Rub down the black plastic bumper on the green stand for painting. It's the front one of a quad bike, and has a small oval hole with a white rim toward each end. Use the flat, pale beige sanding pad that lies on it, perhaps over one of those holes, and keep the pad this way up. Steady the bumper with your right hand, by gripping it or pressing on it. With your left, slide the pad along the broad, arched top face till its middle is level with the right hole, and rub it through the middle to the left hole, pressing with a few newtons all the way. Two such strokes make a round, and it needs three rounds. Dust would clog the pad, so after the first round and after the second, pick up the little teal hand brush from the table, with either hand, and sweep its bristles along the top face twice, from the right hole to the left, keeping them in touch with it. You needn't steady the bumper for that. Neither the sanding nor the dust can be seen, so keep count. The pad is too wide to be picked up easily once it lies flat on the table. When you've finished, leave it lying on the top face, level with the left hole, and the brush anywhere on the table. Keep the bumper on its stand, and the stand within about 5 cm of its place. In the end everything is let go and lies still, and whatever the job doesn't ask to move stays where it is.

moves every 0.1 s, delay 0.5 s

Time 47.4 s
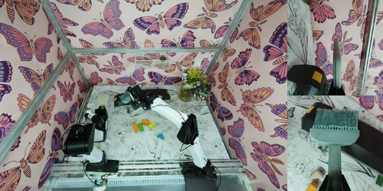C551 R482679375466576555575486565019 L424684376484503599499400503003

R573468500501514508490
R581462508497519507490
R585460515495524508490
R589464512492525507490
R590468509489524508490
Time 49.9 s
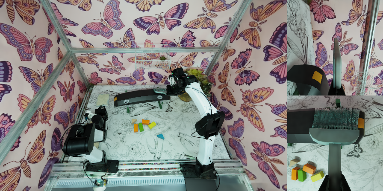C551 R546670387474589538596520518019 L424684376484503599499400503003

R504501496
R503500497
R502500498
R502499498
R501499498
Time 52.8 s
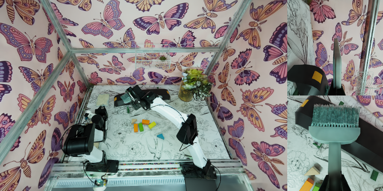C551 R483679375471578555575482564019 L424684376484503599499400503003

R489488502505497506490
R489487502505497506490
R489487502504497506490
R489487502504497505490
R490487502504498505490
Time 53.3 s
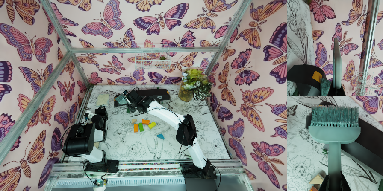C551 R480682373467575558573481566019 L424684376484503599499400503003

R492488502503499505490
R494489501503500504490
R496490501502500503490
R498491502502501502490
R499492502502501502490
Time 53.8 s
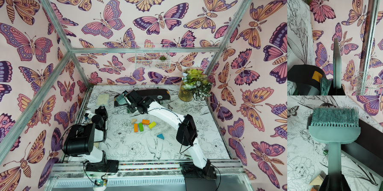C551 R479682374465573558572481567019 L424684376484503599499400503003

R500492503
R500493503
R501495502
R501498502
R501499502
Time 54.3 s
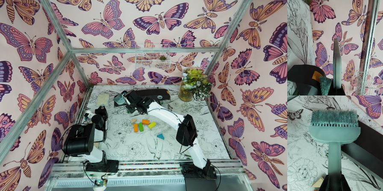C551 R477681373463572558571482568019 L424684376484503599499400503003

hold
hold
hold
hold
hold
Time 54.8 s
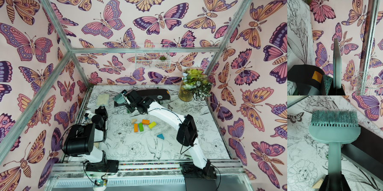C551 R477680373462571559571482568019 L424684376484503599499400503003

hold
hold
hold
R501502500
R501503500
R501503500
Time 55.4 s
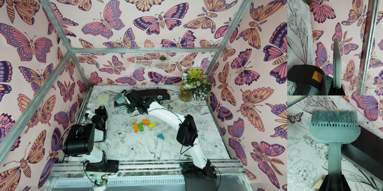C551 R477679374462571560572482567019 L424684376484503599499400503003

R531497499498505505490
R561490499496510510490
R584481501491517512490
R588465513490522513490
R583465513489523512490
R582481502485520507490
R583495485484516502490
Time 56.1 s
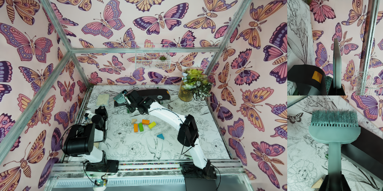C551 R484681371464573558573484566019 L424684376484503599499400503003

R583501473485513499490
R580504457487509497490
R577505450489506496490
R571511451493503496490
R566517456496501497490
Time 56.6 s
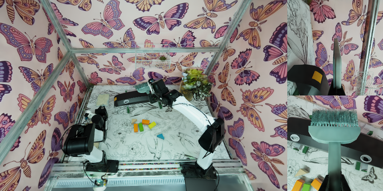C551 R521662380472571565592500539019 L424684376484503599499400503003

R564537466497499497490
R562551476499498497490
R557564489501498498490
R551567499504497499490
R549555515513500500490
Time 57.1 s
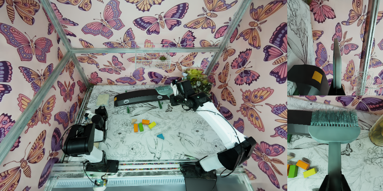C551 R555658364483574565597501525019 L424684376484503599499400503003

R552543526522503500490
R550523531537508499490
R548507532548510498490
R538527518540511499490
R533548507530511501490
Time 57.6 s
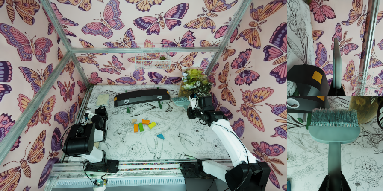C551 R584682355492577564599498515019 L424684376484503599499400503003

R523550504521507501490
R516542502515504501490
R505527504511500501490
R499520506509498501490
R495512503506498501490
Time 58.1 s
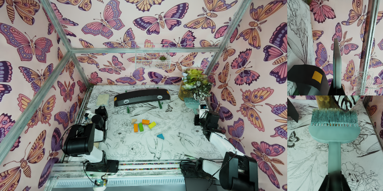C551 R603702360506553585600496495019 L424684376484503599499400503003

R494509497503498501490
R494500496504498501490
R495500496503498501490
R494505493
R493509492498498503490
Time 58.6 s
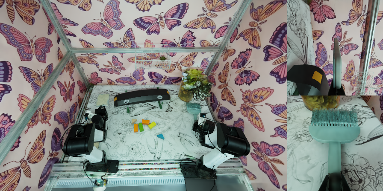C551 R608723359510551585599499490019 L424684376484503599499400503003

R493510493497498503490
R496506496
R497503498
R499502498
R499502499
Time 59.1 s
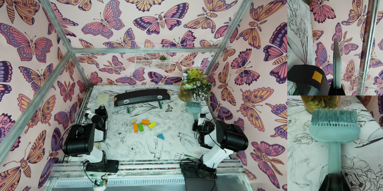C551 R607721359510547588599498490019 L424684376484503599499400503003

hold
hold
hold
hold
R501503500 L508500504501499497498
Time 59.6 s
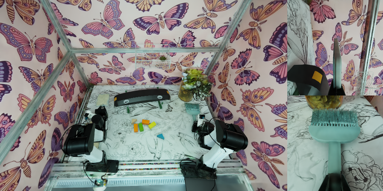C551 R606722358507549587600500491019 L424684376484503599499400503003

R501506500 L516500508502497494498
R501505500500500499533 L526500512502498492498
R501501501501500499533 L526499514503498491498
R498512492494500501525 L524497514503497491498
R495528483486500504500 L524498514503497490498
R499503488490502503500 L526498514503497490498
R504473495496503500500 L526500514502497491498
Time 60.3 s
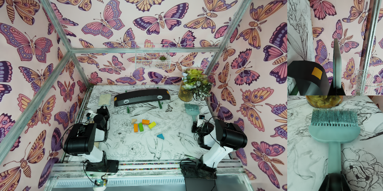C551 R606725358507550587600500491025 L431685378486504599496400503003

R498452509503502496482 L526501513502497492498
R492441524510501493482 L525502513501497493498
R470471535506496493491 L526503512500497496498
R453497539501493494500 L527503511500497499498
R445511542499492493500 L528504510499497502498
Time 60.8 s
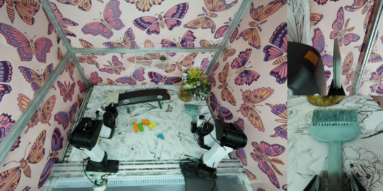C551 R606718358508548587600500491046 L446685384489502599486401501003

R446508545502492491500 L529506509497496504498
R448497550507493491500 L529506508497496505498
R448491553510492491500 L529507507496496506498
R454495553509493492500 L528510507495496508498
R460501552508494492500 L528511507495497508498
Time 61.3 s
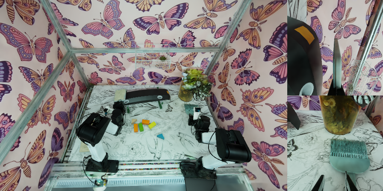C551 R590711370500542591600493503033 L458683388490500599482402498003

R476508546505497494500 L529510507495497509498
R487514541503499495500 L530511507495497509498
R496516537502501496500 L533509507496498508498
R500518537501502497500 L535508508496499507498
R502511525501502497500 L522509505496499506498
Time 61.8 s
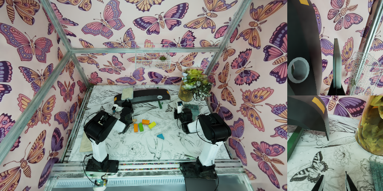C551 R568713390489536593597485517033 L472682390490499599485401498003

R502504514501501497500 L509510503496498505498
R503500505 L499513502496498505498
R504499505 L498513502496498505498
R504499505 L498512503497498504498
R504499504 L499512502497499504498
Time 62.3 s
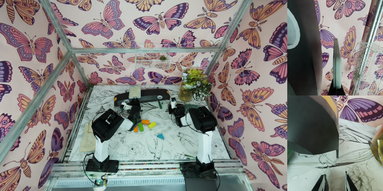C551 R563721404488534593597483519033 L487681393491499600489401498003

R503499504 L499510502497499503498
R503501502 L500504501
R502502501
R501503500
R500503500
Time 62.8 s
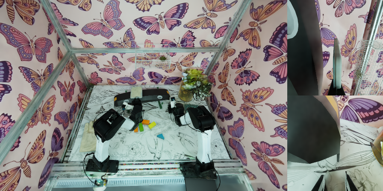C551 R563720405488534593597482519033 L487683393490500600492400500003

R500502500
hold
R500502499
hold
hold
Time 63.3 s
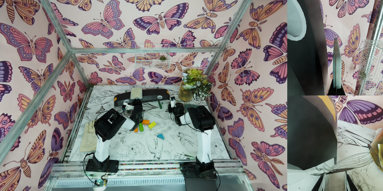C551 R564720406489533594596480518033 L487684393490502599494400501003

hold
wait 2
R499501504 L519503504499499505498
R498502508499500500500 L539507507497497510498
R498503512 L557510509496498512498
R498503513 L564514506495499514498
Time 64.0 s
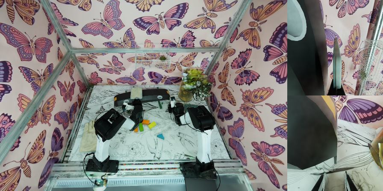C551 R564721406490534593596480518033 L487684393490502599494400501003

R498503513 L557515505495499514498
R499504513 L551516507495498513498
R498502513 L547517507495498512498
R498501514500500501500 L546518506495499512498
R498501509 L544518504496499511498
R499502504 L542519504496499511498
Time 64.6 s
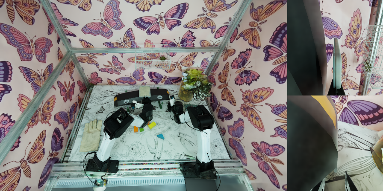C551 R563721410490534594596480518033 L509684397490501599503400501003

R500503500 L536517503497500509498
R500502500 L530515503497500507498
L517512501498500505498
L508511500498500504498
L502511498498500504498
